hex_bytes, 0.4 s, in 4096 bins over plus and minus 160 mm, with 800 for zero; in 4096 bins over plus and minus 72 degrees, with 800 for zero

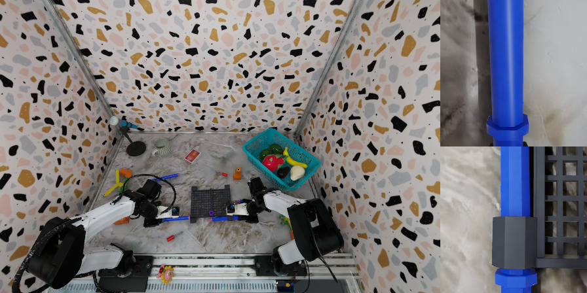R 100 875 307, -50 87 -5, -8 1 100, 16. L -254 862 290, 23 97 3, 8 1 -100, 15. Camera 889, 1 76 64, 100 -1 0

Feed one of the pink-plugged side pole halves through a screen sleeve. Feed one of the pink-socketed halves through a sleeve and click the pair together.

8067F87FC800800800FFF8018067FF7FA7FF7FEFFF
